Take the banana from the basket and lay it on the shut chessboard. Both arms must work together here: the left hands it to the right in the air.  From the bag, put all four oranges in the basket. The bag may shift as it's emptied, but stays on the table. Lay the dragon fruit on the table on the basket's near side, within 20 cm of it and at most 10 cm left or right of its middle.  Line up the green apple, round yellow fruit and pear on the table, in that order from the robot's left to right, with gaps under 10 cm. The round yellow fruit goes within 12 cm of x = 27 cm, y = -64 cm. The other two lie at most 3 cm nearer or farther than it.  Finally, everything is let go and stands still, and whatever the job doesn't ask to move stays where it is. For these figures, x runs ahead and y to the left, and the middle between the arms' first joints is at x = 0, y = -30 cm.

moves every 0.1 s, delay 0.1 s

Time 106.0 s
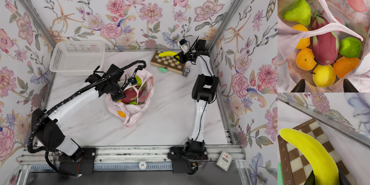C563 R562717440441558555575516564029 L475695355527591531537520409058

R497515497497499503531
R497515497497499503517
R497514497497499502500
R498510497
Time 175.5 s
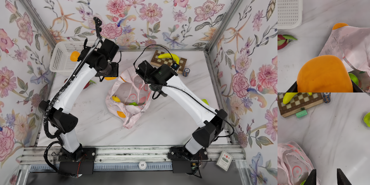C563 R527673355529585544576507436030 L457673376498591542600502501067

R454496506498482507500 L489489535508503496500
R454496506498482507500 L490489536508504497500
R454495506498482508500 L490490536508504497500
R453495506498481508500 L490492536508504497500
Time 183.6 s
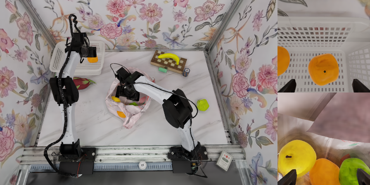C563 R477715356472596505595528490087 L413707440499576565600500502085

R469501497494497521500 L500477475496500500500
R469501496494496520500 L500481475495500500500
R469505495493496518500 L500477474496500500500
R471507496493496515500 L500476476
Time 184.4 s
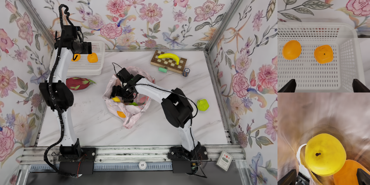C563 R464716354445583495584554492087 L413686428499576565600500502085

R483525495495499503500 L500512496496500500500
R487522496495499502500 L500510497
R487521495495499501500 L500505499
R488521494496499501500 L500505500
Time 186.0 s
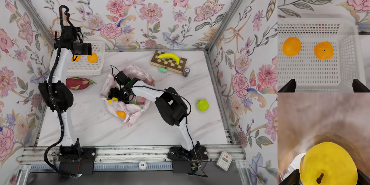C563 R457722355441580493581559491077 L413688427499578562600500502085

R501513494497500497492 L500503501
R503513495497500496492 L500503501
R505512495497500495492 L500502501
R506512495497500495492
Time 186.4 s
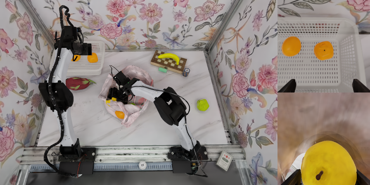C563 R456722355439579492580560491073 L413689427499578562600500502085

R507512495498501495495
R508513495498501495495
R508513495498501495506
R507512494497501495500
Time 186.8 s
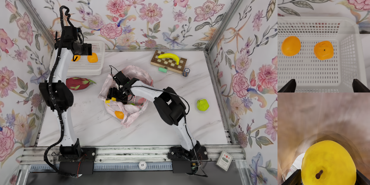C563 R455722355439579492579560491073 L413689427499579562600500502085

R507512495497501495500
R507512495498501495500
R507511495498500496500
R507511495498500496500
R507511495498501496500
R507511495498501496500
R512497496498501495500 L505498494500500500495
R518484497498501495500 L510497488499500500495
R522471498499501494500 L514496482498500500492
R530469502502502488500 L520490474498500500492
R536467507507503483500 L522479470500500499492
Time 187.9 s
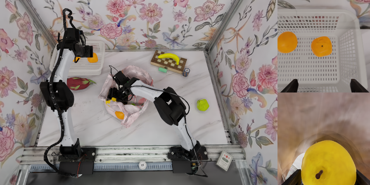C563 R458721353444582490583556491073 L416694424500582558600500500075

R536466512512504480500 L522474467500499499492
R536467516516504478500 L521474466500498499492
R536464517519504477506 L520481465498498500492
R535463516519503476500 L520488463496498500492
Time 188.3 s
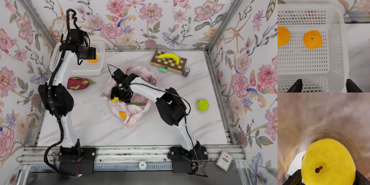C563 R466719355462593496592537492069 L425688416502582558600498499063

R533454512520502476506 L519490462495498500492
R530446510520501477506 L518490461495497500492
R525440507519501484500 L515489464496497500492
R521437505518501489506 L512489467496497501492
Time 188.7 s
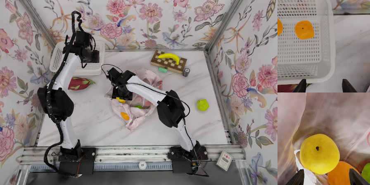C563 R472709355485598511599515496064 L433687408503584554600498498051

R519437503517502493500 L510490470497497501492
R515441506515502498506 L504493476497497501492
R510434507514502505500 L505495475497497501492
R509428506513503510506 L505493474497498501492
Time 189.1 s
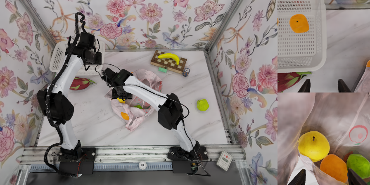C563 R474703353495598517600505499060 L436685403503585552600498498041

R506418506514503514500 L508492471496498501492
R505426506513502513506 L505491475498498501493
R504438506511502511500 L501492480
R507440503510503512506 L501493478498498501500
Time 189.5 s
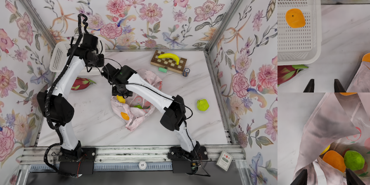C563 R475691354490597523599510499055 L440684399503586550600497498031

R509435502510504514500 L504493475497498501500
R511424501512505517506 L509493471496498501500
R509428502512504517500 L506493474497498501500
R508439503511503515506 L500494480498498501500
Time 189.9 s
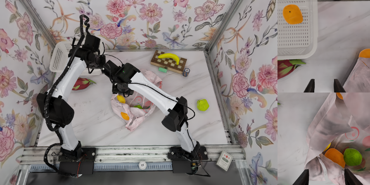C563 R476683353487596525599515497050 L443684395503587549600497498030

R518451503509507514500 L502494476497497501500
R528459504508512514506 L508494469496498501500
R537462503507516515500 L514492462495498501500
R539459507509519518506 L517490458495499501500
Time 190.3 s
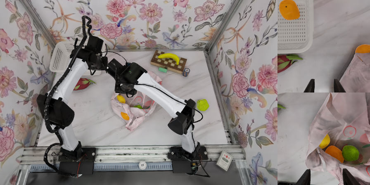C563 R483678350484595528598519490045 L448683390504589546600497498030

R538460510510520519500 L515490458495498501500
R536463510510520519506 L512492459495497501500
R535466510510520518500 L511493459494496502500
R535468510510520518506 L511494459494496502500
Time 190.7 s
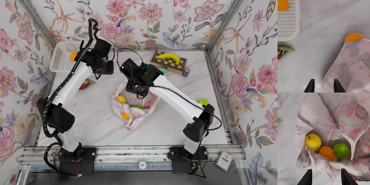C563 R495676350483593532592527473041 L457680380506590543600495496030

R535468509510520517500 L511494459494497502500
R536468508510520517506 L511491460495497501500
R536468508511520517500 L510487461496496501500
R537470507510520517506 L510486462496496501500
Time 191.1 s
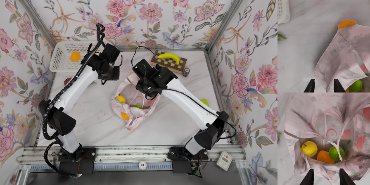C563 R507675350482591537583534456036 L465681370506593537600496496030

R537471507510520516500 L511485463497496501500
R537471507510520516506 L510485463497496501500
R536472505510520516500 L510486463496496501500
R537473504510519516506 L509486464496496502500
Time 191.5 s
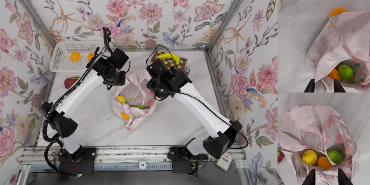C563 R517674351483590541572539442032 L472679362506594534600495496030

R536474504510519515500 L509488464496496502500
R537474504510519515506 L509492464495497503500
R536476504510518514500 L501498474495496504500
R536477503510518514506 L494501485497496504500
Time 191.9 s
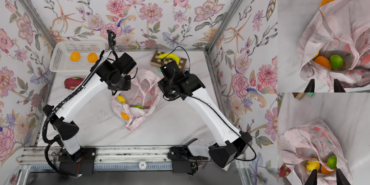C563 R531674351485588545553545428027 L480674351509594531600492495030

R535480502510517513500 L490504493497496505500
R535483502511517513506 L489505496498497505500
R533488501511516512500 L489505496498497505500
R532491502511515512506 L490504497498498504500
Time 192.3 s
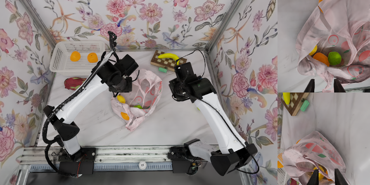C563 R543676350488587547535548420022 L479674350508595531600492497030

R529498502512514511500 L491504497499498504500
R529503503512513510506 L493503498499499503500
R527508503513513510500 L495503498
R519497507514509508506 L496502498
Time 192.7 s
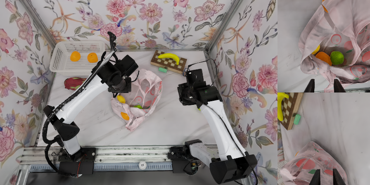C563 R553685348490588547518548414017 L478674350505595530600495498030

R516499508514508507500 L498501499
R515502510515507506506
R519512507514509506500
R515504508514507505506
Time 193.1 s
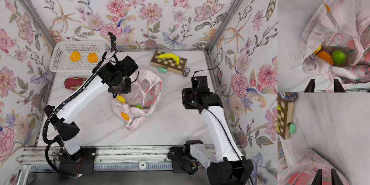C563 R559695346490588547508548413012 L477675349504596529600496498030

R514499511515506504500
R514497514516506503506
R516504512515507503500
R517507511515507503506
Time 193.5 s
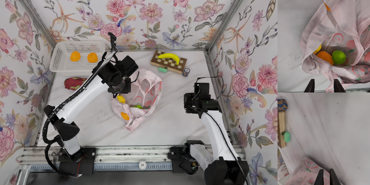C563 R563704345491587548500548412008 L477675349504596529600496498030

R515507513515506503500
R514506516516506502506
R510506520516504501500
R508506522515503500506
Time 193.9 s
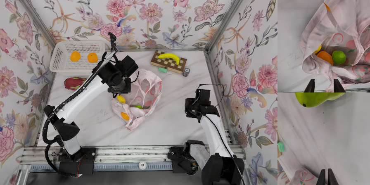C563 R566714343492587549494548413004 L477675349504596529600496499030

R507499523515502500500
R506494523515501499506
R506491523516501499500
R506493522514501499506
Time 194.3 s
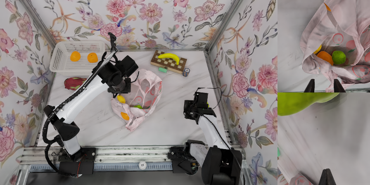C563 R566722345492586550493550414000 L477675349504596529600496499030

R505493520513501499500
R505488519513501499500
R505486519513501499500
R505486518513501499500
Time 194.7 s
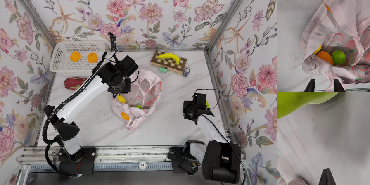C563 R566725346492586551493551414000 L477675349504596529600496499030

R505489517512501499500
R505490516512501499500
R504488517512501499500
R504484517512501499500
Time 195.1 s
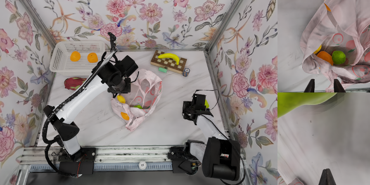C563 R566728346492585551493551414000 L477675349504596529600496499030

R505481517512501499500
R505481516511501499540
R505481515511501500540
R504482514511501500540
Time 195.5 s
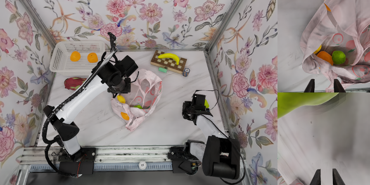C563 R567728347492585553493552415039 L477675349504596529600496499030

R504483513510501499540
R503486509507501499540
R502493505504500500525
R501497501501500500510
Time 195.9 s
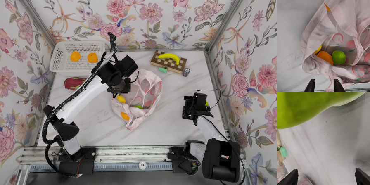C563 R567724350493580559492559420090 L477675349504596529600496499030

R501499501
hold
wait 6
R501487491 L494500502
R502475483 L487501503
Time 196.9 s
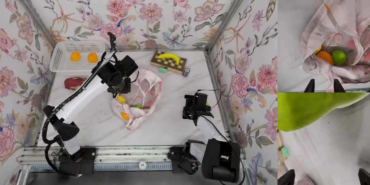C563 R568724350492580559492559420092 L477675349504595529600496499030

R503464477 L481502504500500501500
R502471481 L485503502
R499475480496500501500 L487505502
R498476480493499501500 L486507502500502502500
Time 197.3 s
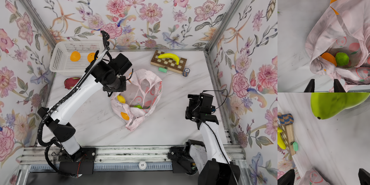C563 R569712346493577563493563423092 L471673351504595531600495501030

R499466481495500501500 L482508503499502502500
R500471486497500501500 L486505502
R496473486496498500495 L487504503
R492474487494497499495 L486506502500503502500
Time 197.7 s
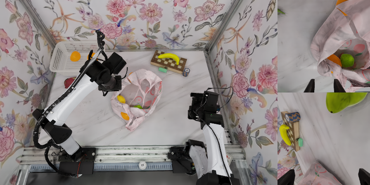C563 R569701343493577563493563423091 L466674352503595531600496502030

R489465489495495499492 L483508503499502502500
R491472492496496499492 L487506503
R487476493495495497492 L487506503
R481479493493492495492 L486506503500503502500
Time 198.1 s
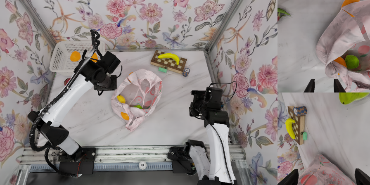C563 R566689342491577563497563422079 L460674353503595532600496502030

R477471496495490493492 L483507503500503502500
R486478497496495494492 L488506502500503502500
R486482498496495493492 L485506503
R482484498495494491492 L481507505
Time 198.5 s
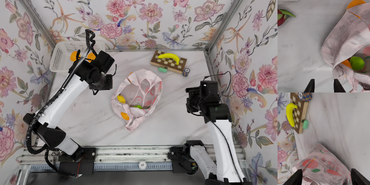C563 R557680342487580559511560421067 L455674354502595532600497502030

R483484499496494492492 L482507504
R483485501497494492492 L480507505499502502500
R484489501497494491492 L479507505500503502500
R478490503497492490492 L474508506500502502500
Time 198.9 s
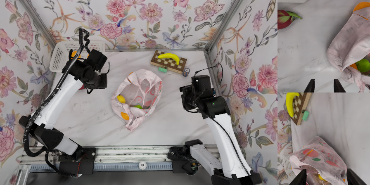C563 R549675343485582555525557422055 L447675356500595533600498503030

R474490504497490490492 L471507506500503502500
R475493504497490489492 L472506507500503502500
R475495505498490488492 L473507507500504501500
R474498505498489488492 L484507505499504501500
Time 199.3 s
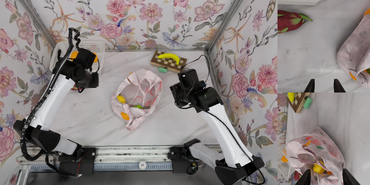C563 R537671344483585550542553426043 L436675358498594534600500506030

R474500505499488487492 L494507503499505501500
R473501506499487487492 L503506501499505500500
R473502506499486487492 L505506500499504500500
R473502507499486487495 L504506500499503500500
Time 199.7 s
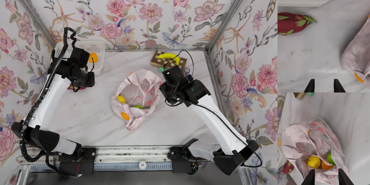C563 R526671346483587546559546433031 L434675359499594534600500504030

R473503507499486487500 L504507500499503500500
R472503506500485487500 L503506500
R471503506500485487500 L503503500
R472503506499484487500
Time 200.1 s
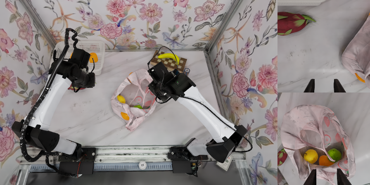C563 R514672348483589541573539444029 L434677359499594533600500502030

R472503507499484486500
R472504506499484486500
R472505505499484486500
R472506504499484486500
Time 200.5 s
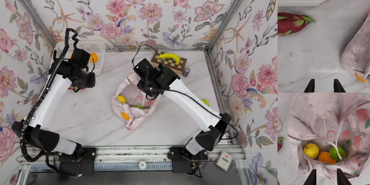C563 R502672350484591537585532459029 L434677359499594533600500502030

R473506505499484486500
R474510504498484485500
R475514504498485485500
R481523503496487485500
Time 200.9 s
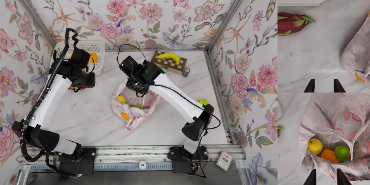C563 R491673353486593534594524474029 L434677359499594533600500502030

R487531502495489485500
R496537502494492487500
R501539501494495489500
R504541500494497491500
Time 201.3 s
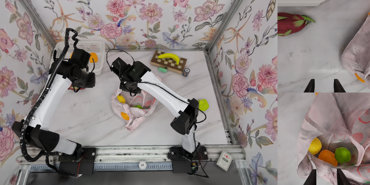C563 R486681354492595529597514482029 L434677359499594533600500502030

R504544501493499492500
R502547501493500494520
R500547502493500496520
R501535502494500498511
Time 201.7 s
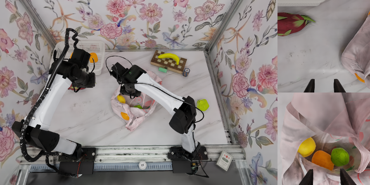C563 R487693353497597522598506484049 L434677359499594533600500502030

R499532503495501501500
R498530503495501503500
R499531501495502503500
R499522501496501503500
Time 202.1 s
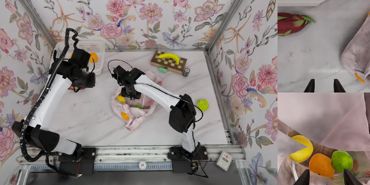C563 R487702354495598518598508483049 L434677359499594533600500502030

R498518501497501503500
R498516500498501503500
R500517499497501503500
R501516499497502502500
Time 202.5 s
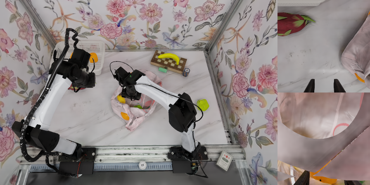C563 R486705354492598516598511483049 L434677359499594533600500502030

R501512500498502503500
R501511500498502503500
R502512499498502502500
R502508499
